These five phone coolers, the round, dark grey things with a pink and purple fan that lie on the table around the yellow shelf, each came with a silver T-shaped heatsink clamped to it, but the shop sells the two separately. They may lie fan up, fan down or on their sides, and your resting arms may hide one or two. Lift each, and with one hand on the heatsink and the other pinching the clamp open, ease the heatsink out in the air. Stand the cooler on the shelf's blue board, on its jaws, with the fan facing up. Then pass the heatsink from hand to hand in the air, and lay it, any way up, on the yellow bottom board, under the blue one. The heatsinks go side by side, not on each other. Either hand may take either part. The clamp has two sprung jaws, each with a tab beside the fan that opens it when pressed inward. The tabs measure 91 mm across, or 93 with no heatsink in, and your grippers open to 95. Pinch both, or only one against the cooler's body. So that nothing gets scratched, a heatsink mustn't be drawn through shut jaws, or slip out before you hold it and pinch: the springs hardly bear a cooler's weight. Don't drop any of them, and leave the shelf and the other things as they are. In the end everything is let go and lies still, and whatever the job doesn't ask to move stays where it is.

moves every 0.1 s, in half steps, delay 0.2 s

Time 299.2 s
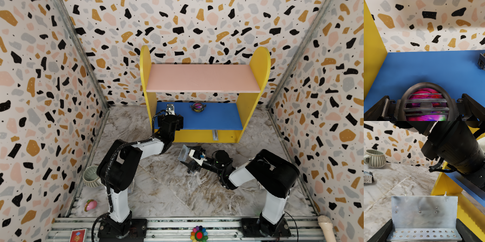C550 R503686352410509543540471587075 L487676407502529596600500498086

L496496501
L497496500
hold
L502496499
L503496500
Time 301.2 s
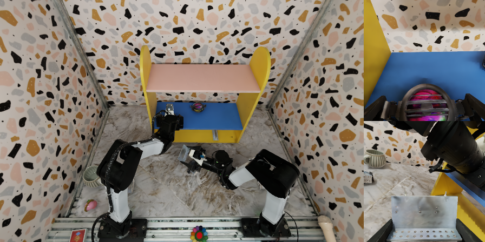C550 R503686352410509543540471587075 L486676407500528596600500500094

hold
L500500497
hold
L500490493
L500482487
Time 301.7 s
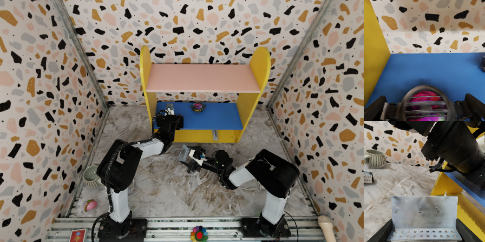C550 R503686352410509543540471587075 L486675408501527596600500500094

L499470473
L499460458
L496458435
L500464417
L499480426494498502500
L500488424495498496500
L499494420497498490500
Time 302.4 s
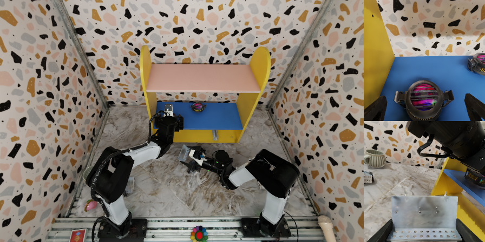C550 R503686352410509543540471587075 L487667399503525597600498497094

L500498414498498487500
R501500504 L509494410501500482460
R500498507498498501500 L511490412503500478460
R499498508 L509494410503502475464
R498496507 L504492439503498480485
